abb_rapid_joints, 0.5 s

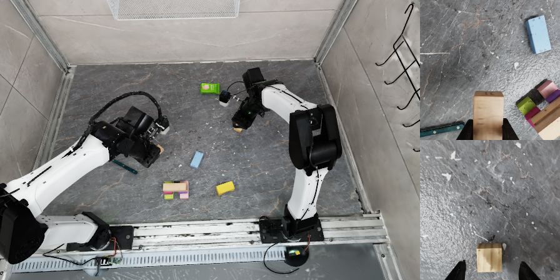R joints 14 112 80 -44 -13 -43, 400 -169 51, 16 27 -95, 85 -52 0, 50. L joints -34 77 56 -50 2 7, 239 136 118, 24 -22 -95, -65 -76 1, 24. Camera -108 -29 862, 47 -3 -88, -4 -100 1
T_ROB_R: MoveAbsJ [14.0,112.4,80.2,-44.0,-13.3,-43.5], vmax, fine, tool0;
T_ROB_R: g_MoveTo 50.2;
T_ROB_L: MoveAbsJ [-34.0,76.8,55.9,-50.4,2.5,6.5], vmax, fine, tool0;
T_ROB_L: g_MoveTo 24.0;

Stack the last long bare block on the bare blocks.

T_ROB_R: MoveAbsJ [13.6,112.3,80.4,-44.6,-14.0,-44.4], vmax, fine, tool0;
T_ROB_R: g_MoveTo 51.2;
T_ROB_L: MoveAbsJ [-49.9,76.9,56.2,-54.1,11.4,37.0], vmax, fine, tool0;
T_ROB_L: g_MoveTo 13.6;
